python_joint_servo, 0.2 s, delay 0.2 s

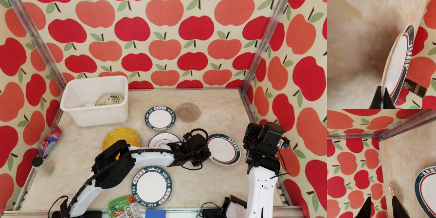R joints -28 48 39 -19 -12 84, 288 -413 220, 86 -22 -46, -45 11 -89, 32. L joints -65 134 97 -3 0 -90, 259 -262 50, 32 -70 -64, 27 -58 77, 5. Camera -140 -54 858, 64 0 -76, -1 -100 -1
right.servo_j([-0.483, 0.835, 0.681, -0.336, -0.211, 1.464])
right.gripper.move(0.032)
left.servo_j([-1.140, 2.334, 1.697, -0.050, 0.000, -1.569])
left.gripper.move(0.005)

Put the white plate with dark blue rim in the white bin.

right.gripper.move(0.033)
left.servo_j([-1.141, 2.304, 1.706, -0.017, -0.004, -1.565])
left.gripper.move(0.000)
